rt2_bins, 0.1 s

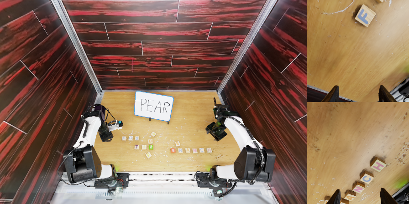R 228 -322 115, -1 0 -100, -84 -55 1, 51. L 225 350 116, -1 0 -100, -85 -53 0, 51. Camera -112 55 891, 63 0 -78, 0 -100 0

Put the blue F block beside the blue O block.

0 128 128 128 128 128 128 115 128 128 128 128 128 128 116
